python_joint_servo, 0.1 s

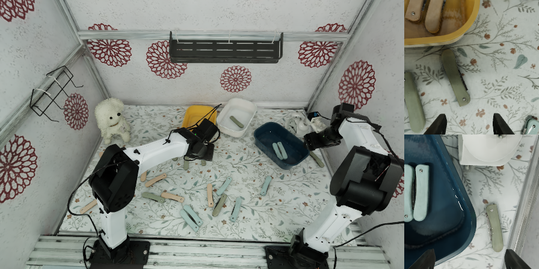R joints -23 109 90 -57 -8 -34, 405 -448 120, 35 -1 -94, 21 -97 9, 70. L joints -41 112 85 -39 -9 -29, 363 17 92, 41 -18 -89, -21 -97 10, 45. Camera -102 6 792, 63 3 -77, 3 -100 -1
right.servo_j([-0.410, 1.899, 1.569, -0.988, -0.136, -0.601])
right.gripper.move(0.070)
left.servo_j([-0.711, 1.948, 1.483, -0.682, -0.165, -0.498])
left.gripper.move(0.045)

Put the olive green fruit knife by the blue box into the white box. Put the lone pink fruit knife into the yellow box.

right.servo_j([-0.496, 1.888, 1.503, -0.922, -0.230, -0.765])
right.gripper.move(0.069)
left.servo_j([-0.820, 1.877, 1.359, -0.651, -0.300, -0.681])
left.gripper.move(0.046)
